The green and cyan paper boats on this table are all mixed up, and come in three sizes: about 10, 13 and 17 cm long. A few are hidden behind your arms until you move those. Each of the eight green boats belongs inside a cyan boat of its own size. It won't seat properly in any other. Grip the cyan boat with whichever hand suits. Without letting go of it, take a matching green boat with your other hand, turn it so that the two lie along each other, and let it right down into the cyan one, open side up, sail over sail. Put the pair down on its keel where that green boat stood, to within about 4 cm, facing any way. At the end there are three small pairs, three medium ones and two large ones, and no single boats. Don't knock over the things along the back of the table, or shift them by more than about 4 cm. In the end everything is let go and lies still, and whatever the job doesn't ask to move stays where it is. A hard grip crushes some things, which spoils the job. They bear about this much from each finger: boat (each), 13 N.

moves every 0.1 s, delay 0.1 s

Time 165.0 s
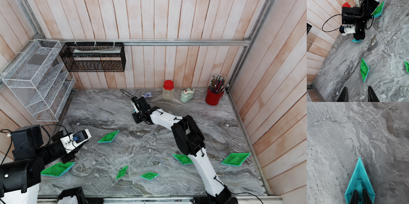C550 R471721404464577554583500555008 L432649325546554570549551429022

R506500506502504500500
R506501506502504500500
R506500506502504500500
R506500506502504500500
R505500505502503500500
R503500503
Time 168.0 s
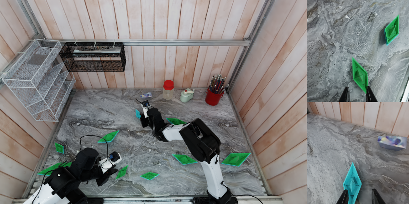C550 R480708400454537581587501549032 L454705314556574537553503415018

R489511498512497506500 L505515508500493498500
R489505497507497503500 L502509508502495499500
R488488499507497503500 L501503508503496499500
R488482499507497504500 L500501508503496500500
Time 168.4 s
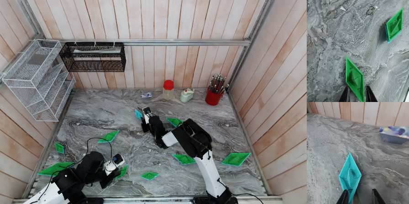C550 R480717399453531583587501549032 L456711314556575536554499416018

R488484499506497503500 L499500508503496500500
R489487498505497502500 L499500507503496500500
R489489498504497502500 L499500507502496500500
R489489498504497502500 L499500507502496500500
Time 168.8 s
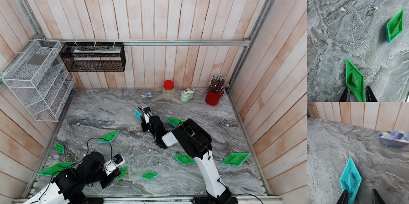C550 R480716400452528583587501549032 L456711314556574537555500416018

R490490498504498501500 L499500506502497500500
R492492499503498501500 L499500504
R495494500 L499500502
R498496502
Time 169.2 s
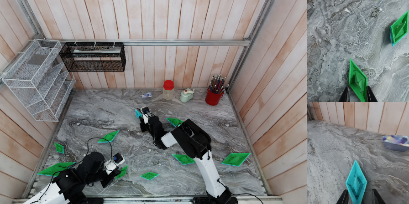C550 R478714399450526583586500551032 L456711315555574539557501418018

R499497502
R499498502
hold
hold
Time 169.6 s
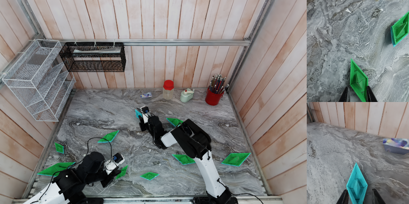C550 R477713399450524583586500551032 L456711316555574540557501418018

R501502500
R501502500
R501502500
R501502500
R501502500
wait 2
R500503500500498500500 L502503501
R500505500500496500500 L504505503501500498500
R499510500500496500500 L505511504
R499513500501496501500 L507515504502501498500
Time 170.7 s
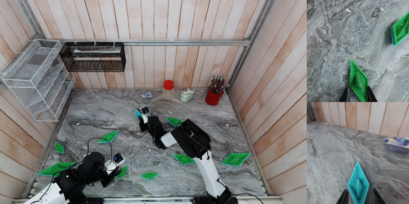C550 R476714399449525582585500553032 L456712316555573540557501418018

R501514502 L508516505
R502512503 L509514506502500498500
R501506503501500501500 L507511504501500498500
R501502504 L504508502501500499500
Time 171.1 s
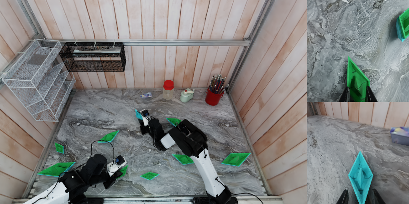C550 R476721398447527580583501555032 L457719316555574539557501418018

R500497504 L503503502
R501496503 L502500502
R501496503 L502499502
R501496503 L501500502
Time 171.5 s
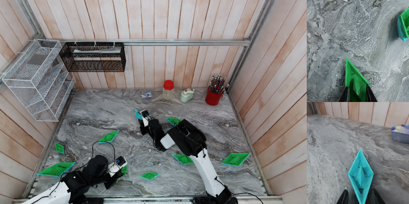C550 R476722398447526580583501555032 L457721316555574539557501418018

R502496502
R502496502
R502497502
R502498502
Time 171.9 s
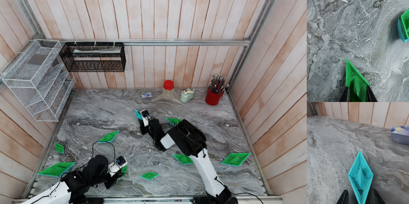C550 R476721399447525581584501555032 L458721317555573539557501418018

hold
hold
hold
hold
R499500499500500499482
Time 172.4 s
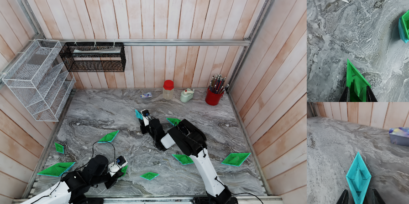C550 R477721399447525581584501555032 L458721317555573540557501418018

R499500500500500499482
R500500500500500499490
hold
hold
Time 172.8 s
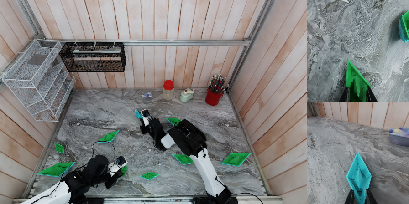C550 R477721399447525581584501555017 L458721317555573540557501418018

hold
L500500499500500500489
L500500499500500500489
L500500500500500500495
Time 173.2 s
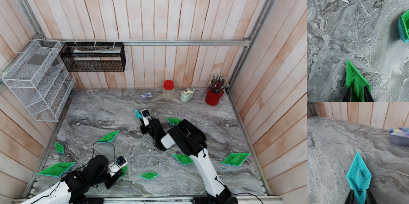C550 R477721399447525581584500555017 L458721317555573539557501418010

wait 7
R499495500501500501500
R498489501502500502500
R498478502503500503500 L501498501
R498467503504500504500 L503496502501501499500
R497461502504500503500 L503491502502500498500
R497456501504499503500 L503486502502500497500
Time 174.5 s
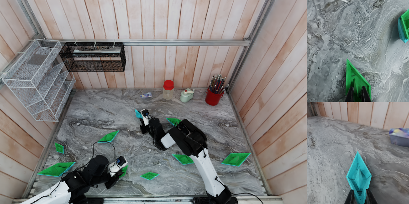C550 R477719399447525581584500555017 L458721317555573539557501418007

R492457486504489503500 L502480501501501498500
R489461472503480501500 L500477499
R487471453502470499500 L499471495499506501500
R488479443501465498500 L495471491498511502500
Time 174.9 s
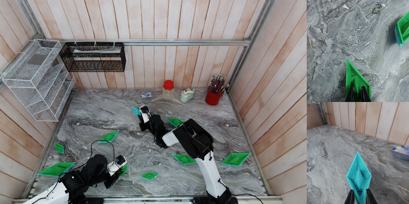C550 R474708395438522575577500563017 L458717317557572540557502418007

R488486434501461497500 L491471488498515503500
R487490428501457497500 L488473485498517503500
R486493421501455497500 L487474482497520502500
R486495417501454498500 L487475480497521502500
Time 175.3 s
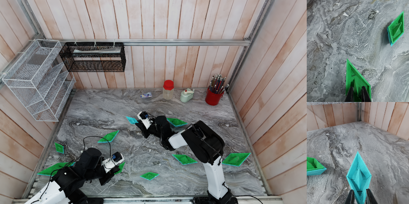C550 R471705377416526548550499587017 L455708316558573536550503413007

R488499414501454498500 L488475479497522501500
R488502413500453499500 L490475477498522500500
R490507414499455499500 L490476479499521499500
R490510413498455500500 L491476480500519498500
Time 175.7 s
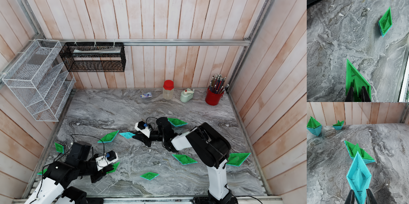C550 R468705356405528510510498599017 L449701315560575527538503408007

R491511416497458501500 L494479484500518498500
R493512422496461502500 L496481486500516497500
R493509434497466503500 L501488494500513497500
R494508445497471504500 L504493501500509496500
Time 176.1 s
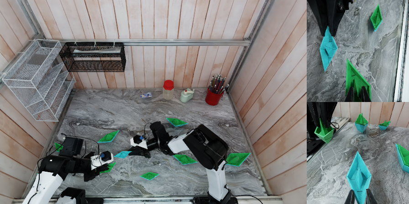C550 R465708333408528473471499596017 L445697313562576521527504404007

R497512465497481503500 L515501510501505496500
R499516481498490502500 L524506518502500495500
R501516490498495501500 L527509517502500495500
R501513492498497500500 L524512513499499497500
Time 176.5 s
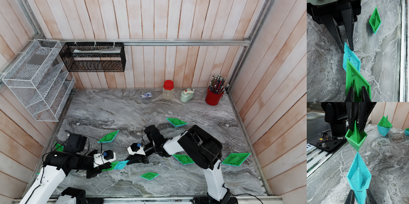C550 R463711324413526457456499590017 L449698316564575518521505402007

R501509493498497501500 L516509509498499499500
R501508492498497501500 L512507503498500499500
R502507492498497500500 L506504500
R502506492498497500500 L503503499
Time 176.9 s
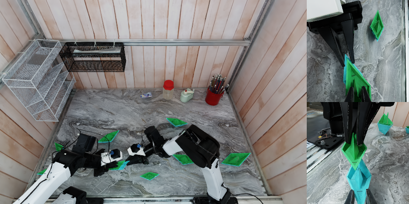C550 R463713325413526457456499590017 L454702318565574516520503402007

R502504492498497500500 L501501499
R502504492498497500500 L501501498
R502504492497497500500 L501501497
R502505492497497500500 L501501496
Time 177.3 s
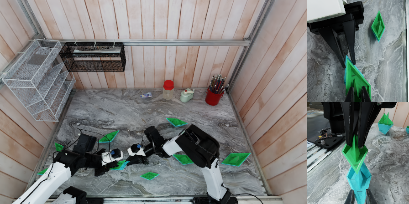C550 R463713324414526457455499589017 L455702319565574516521503402007

R502504493498498500500 L501501496
R502503496 L500501497
R501501498 L500501498
L499501498
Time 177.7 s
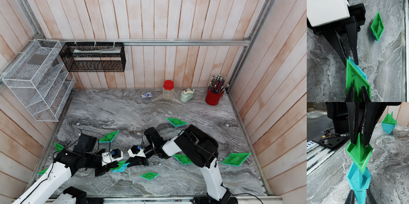C550 R463714323414525455453500588017 L455702319565574516521502402007

L499501498
L500501498
hold
hold
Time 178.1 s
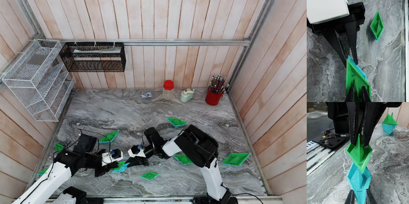C550 R463714323414525454453500588017 L455703318565574515521502402007

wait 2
L504499503
L507498507501499500500
L509497508
L509496510503500499500
L506498510504499499500
